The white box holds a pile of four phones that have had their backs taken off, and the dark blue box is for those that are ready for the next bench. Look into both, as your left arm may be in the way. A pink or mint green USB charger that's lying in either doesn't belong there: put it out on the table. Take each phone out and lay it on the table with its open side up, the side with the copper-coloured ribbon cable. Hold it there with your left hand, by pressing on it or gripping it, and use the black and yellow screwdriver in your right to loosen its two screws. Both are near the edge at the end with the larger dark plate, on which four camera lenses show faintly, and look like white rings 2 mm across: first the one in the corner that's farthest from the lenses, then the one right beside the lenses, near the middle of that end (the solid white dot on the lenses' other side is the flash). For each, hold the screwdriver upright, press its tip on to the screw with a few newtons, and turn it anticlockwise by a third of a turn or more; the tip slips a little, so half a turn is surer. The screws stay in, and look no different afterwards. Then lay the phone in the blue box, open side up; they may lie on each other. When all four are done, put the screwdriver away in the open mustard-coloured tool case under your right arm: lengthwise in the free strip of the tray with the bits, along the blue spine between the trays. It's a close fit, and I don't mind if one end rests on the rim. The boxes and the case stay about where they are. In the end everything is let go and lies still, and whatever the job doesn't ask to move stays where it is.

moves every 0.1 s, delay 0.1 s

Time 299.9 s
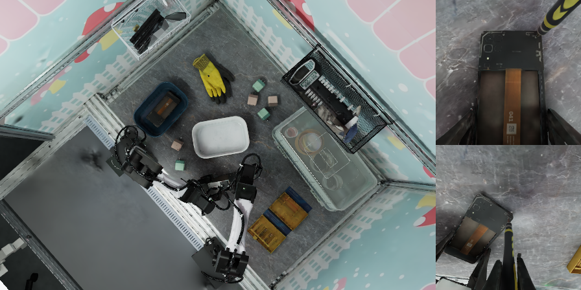C587 R523860227502600500587498451015 L504879227558579519531500405073

R507506500500412501490 L498502501
R507506501500412500490 L498502501
R506506503500412500490 L498502501
R504506503500436500490 L498502501
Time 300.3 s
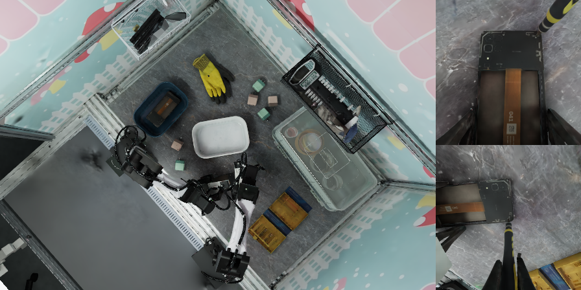C587 R525860225500600501595500531015 L504879227558579519531500405073

R503506502500460501490 L498502501
R501506502499479501490 L498502502
R501506501499489501490 L498502501
R501506501499494501490 L498502501
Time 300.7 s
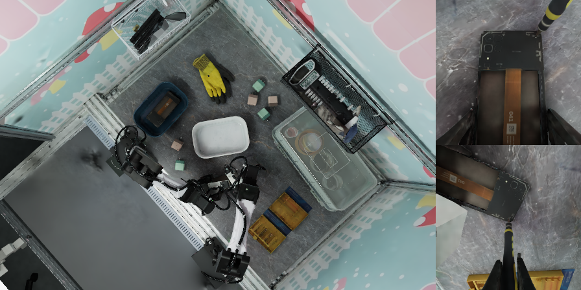C587 R526860225500600501575499567015 L504879227558579519531500405073

R500506501499497501490 L498502501
R500506501 L498502501
R500506501 L499501501
R500506500 L498501501
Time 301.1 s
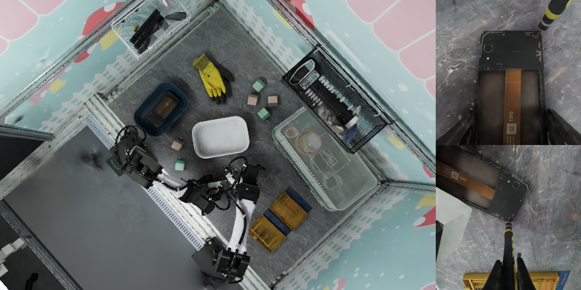C587 R526860225500600501571499570015 L504879227558579519531500405073

R500506500 L498502501
R500506500 L498502501
R500506500 L499502501
R500506500 L498502501
R500491501 L498502501
R500476500 L498502501
R499478502500525501490 L498502501
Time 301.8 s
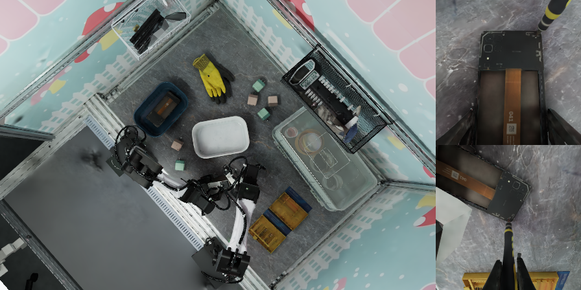C587 R526860225500600501571500570015 L504879227558579519531500405073

R497483501500549501490 L498502501
R489492505498569502490 L498502501
R483495513498579503490 L498502501
R480495522499584502490 L499502501
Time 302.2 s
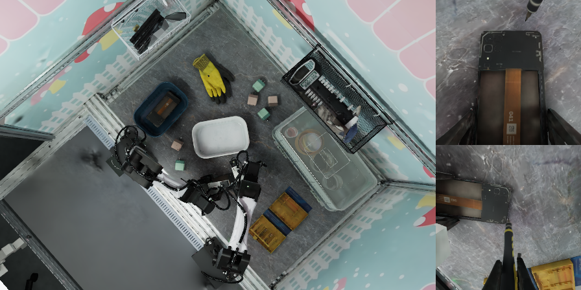C587 R526857230501600502593498536015 L504879227558579519531500405073

R477493524500587501490 L499502501
R483493513500589502490 L498502501
R489493504499591502490 L498502501
R494494496499592502490 L498502501
